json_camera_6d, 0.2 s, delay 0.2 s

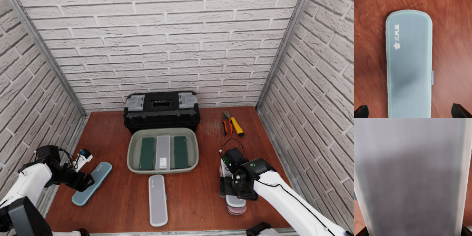R 231 300 692, 6 60 80, 99 9 -14, 77. L -411 266 765, 18 41 89, 90 29 -31, 87. Camera 822, -3 -68 -73
{"right": {"position": [0.231, 0.300, 0.692], "rotation": [0.152, -0.793, 0.590, 0.987, 0.086, -0.138], "gripper": 0.077}, "left": {"position": [-0.411, 0.266, 0.765], "rotation": [0.392, -0.862, 0.320, 0.903, 0.295, -0.314], "gripper": 0.087}}

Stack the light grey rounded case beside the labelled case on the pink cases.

{"right": {"position": [0.249, 0.335, 0.725], "rotation": [0.066, -0.772, 0.632, 0.997, 0.022, -0.077], "gripper": 0.053}, "left": {"position": [-0.411, 0.266, 0.765], "rotation": [0.392, -0.862, 0.320, 0.903, 0.295, -0.314], "gripper": 0.088}}
